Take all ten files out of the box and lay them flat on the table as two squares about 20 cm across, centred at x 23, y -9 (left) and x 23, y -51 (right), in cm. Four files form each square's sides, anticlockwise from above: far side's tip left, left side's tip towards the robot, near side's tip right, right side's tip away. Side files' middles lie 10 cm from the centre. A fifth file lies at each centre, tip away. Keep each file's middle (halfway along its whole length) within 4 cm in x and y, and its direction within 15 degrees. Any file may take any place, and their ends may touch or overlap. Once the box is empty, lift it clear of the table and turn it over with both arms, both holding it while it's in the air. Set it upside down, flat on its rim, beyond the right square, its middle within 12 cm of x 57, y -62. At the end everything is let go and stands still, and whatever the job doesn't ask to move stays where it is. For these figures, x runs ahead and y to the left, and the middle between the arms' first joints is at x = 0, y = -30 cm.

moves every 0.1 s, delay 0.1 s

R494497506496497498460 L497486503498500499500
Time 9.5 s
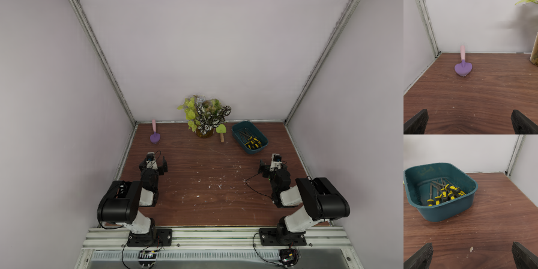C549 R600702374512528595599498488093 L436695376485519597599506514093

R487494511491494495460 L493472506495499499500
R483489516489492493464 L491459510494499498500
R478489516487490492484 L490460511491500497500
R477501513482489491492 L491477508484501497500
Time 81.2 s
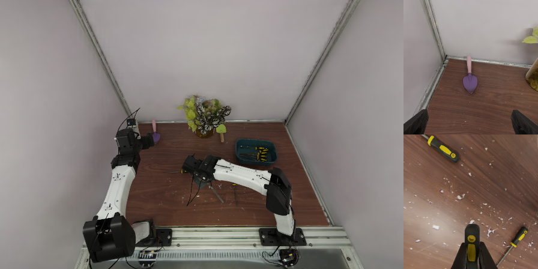C549 R506695344499594534580481557014 L426655386487543589599499515093

R442497489503479507490
R441497488503478507490
R444497489503480507490
R442498486502479507490
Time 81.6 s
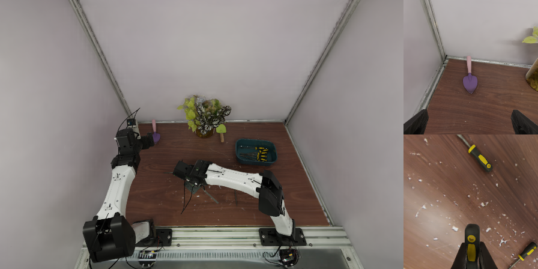C549 R493696338492594532566481573014 L426655386487543589599499515093

R443498486502479507490
R444498486502480507490
R457497490502485506490
R461497491502487506490
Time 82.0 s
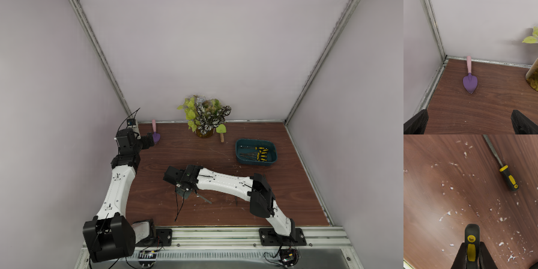C549 R482698333486594530552481583014 L426655386487543589599499515093

R464496493502488506490
R463496493502488507490
R464497493502489507490
R467497493501490506490
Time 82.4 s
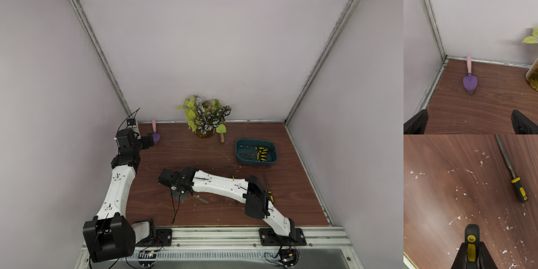C549 R477698331484595528544481588014 L426655386487543589599499515093

R468496495501492507490
R470496495502492507490
R471497495502493507490
R470497495502493507490
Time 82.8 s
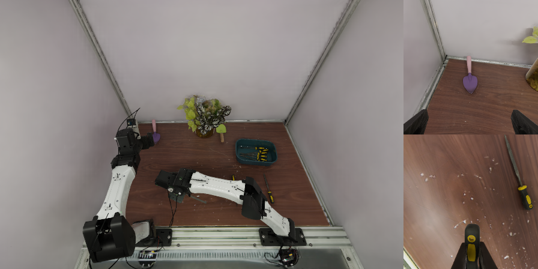C549 R474699329483595527538481591014 L426655386487543589599499515093

R470496496502494507490
R474496497501495507490
R477496499501496507490
R479496499501496507490
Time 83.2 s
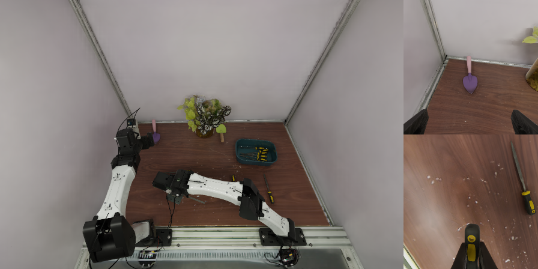C549 R472699328482595526535481592014 L426655386487543589599499515093

R478495500501497508490
R478495500502497508490
R479495501502498507490
R484497500501498506490
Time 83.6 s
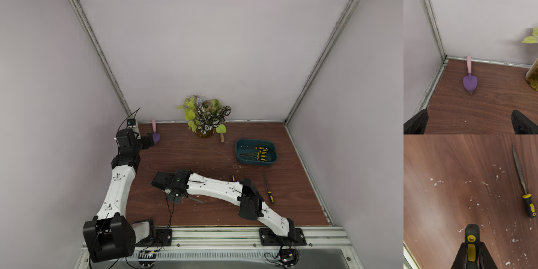C549 R470699327481595526534482592014 L426655386487543589599499515093

R489498500501499504490
R496499501
hold
hold
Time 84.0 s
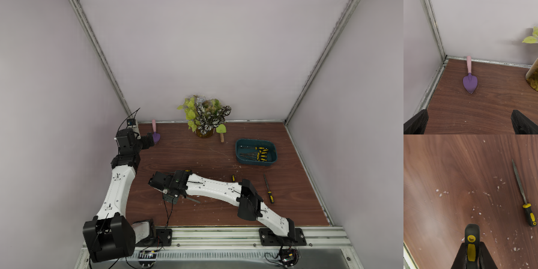C549 R466698327475593527534482593014 L426655386487543589599499515093

R502501500
R502501500
R502501500
R502501500
R502501500
R502501500
R502501500
R502501500
R502501500
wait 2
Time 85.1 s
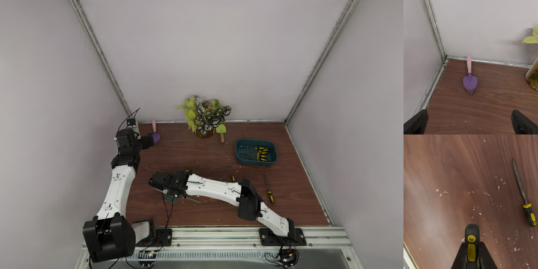C549 R466698327475593527533482593014 L426655386487543589599499515093

R488501493501494501490
R475504486502488503490
R466505482502485504490
R463515480502482504490
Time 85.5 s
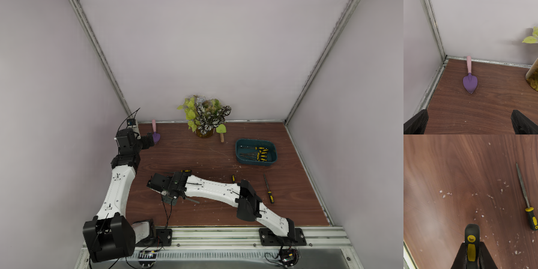C549 R463699325474593527529481594014 L426655386487543589599499515093

R465521483502482504490
R470524486501483503490
R476516491501487503490
R482515495500491503490
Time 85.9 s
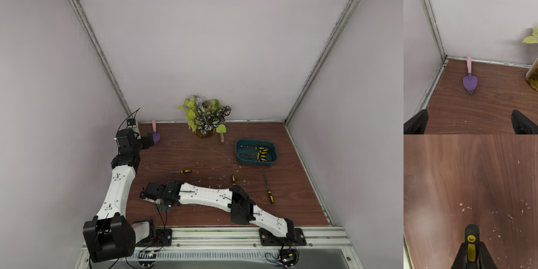C549 R456707320470593524513479597014 L426655386487543589599499515093

R486511497500493503490
R489510498500495503490
R492515498499496501490
R495518497499496499490
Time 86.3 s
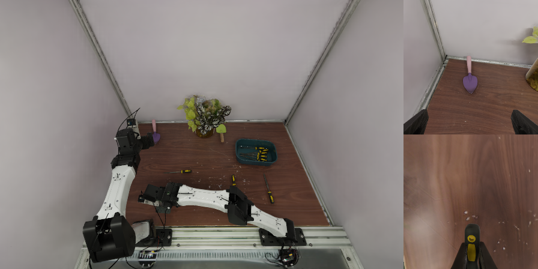C549 R453711319468592523508479597014 L426655386487543589599499515093

R495516497498497500490
R495515497498497500490
R495513497498497500490
R495513498499497500490
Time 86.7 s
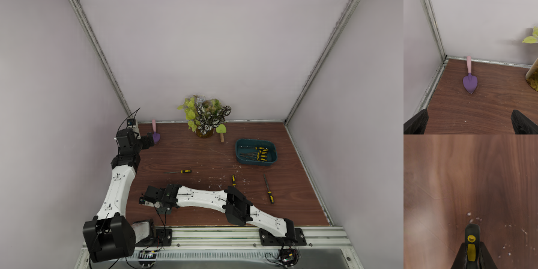C549 R453714319470593522506479598014 L426655386487543589599499515093

R496512498
R496509498
R496506498
R495504498
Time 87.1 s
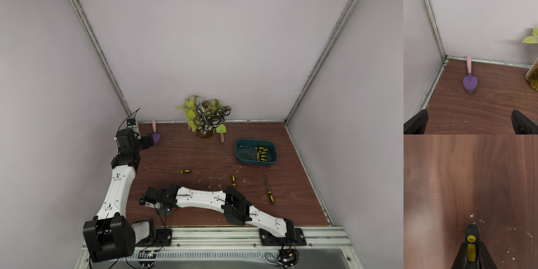C549 R453717319471593521504479598014 L426655386487543589599499515093

R495503498
R496504498
R496503498
R497503499
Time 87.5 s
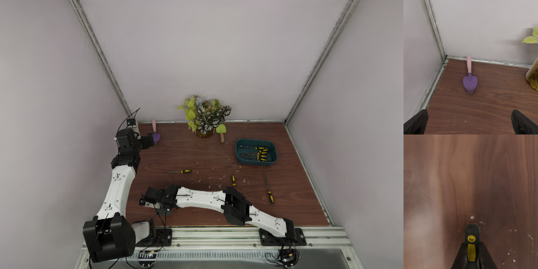C549 R453717319470593521504479598014 L426655386487543589599499515093

R499503499
hold
R499498500
R499498500
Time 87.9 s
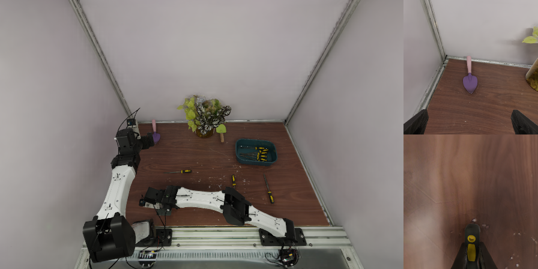C549 R452718318469593520503480598014 L426655386487543589599499515093

hold
hold
hold
R500498500
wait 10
R500498504500500500525
R500497507500500500525
R507485506500500500520
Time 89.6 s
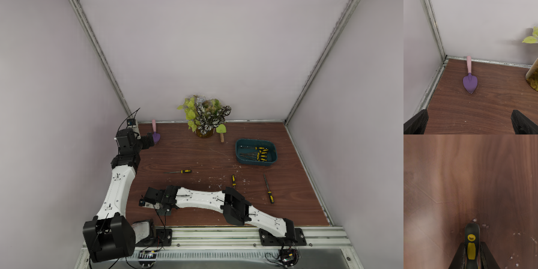C549 R452718318469593520503480598018 L426655386487543589599499515093

R515477504
R527472505500499498500
R534462508500498498500
R538458515501498500500
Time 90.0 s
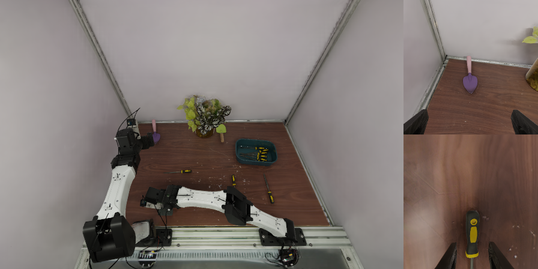C549 R456716318472594519501480598038 L426655386487543589599499515093

R539462521502498501500
R542475524
R540483524501498500500
R538487523501498501500
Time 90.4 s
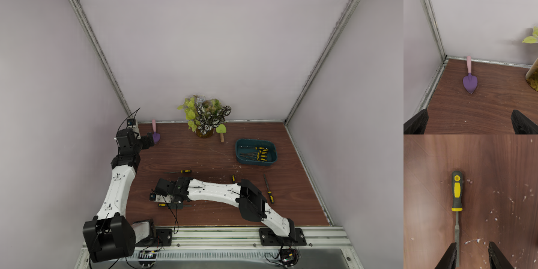C549 R469707323475595520499479598038 L426655386487543589599499515093

R537487523502499501500
R538486522
R537484523502499502500
R537484523
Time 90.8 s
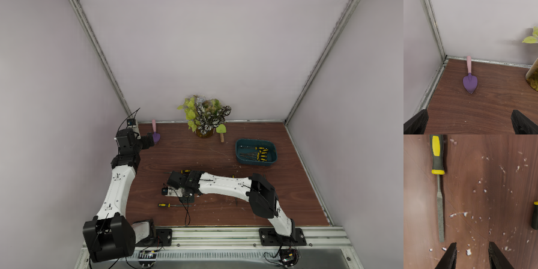C549 R482707329478595520498479598038 L426655386487543589599499515093

R538486523502500501500
R539488522
R540489521501500500500
R541490520501500500500
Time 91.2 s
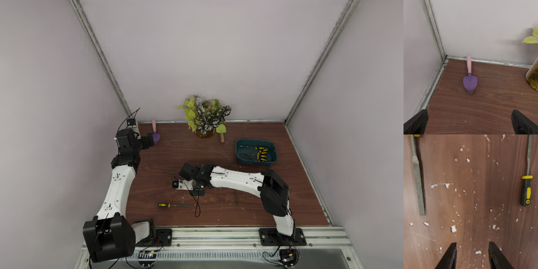C549 R494704336480596522499478597038 L426655386487543589599499515093

R541490520501501500500
R542490519500501500500
R542491519500502500500
R543492518500502500500
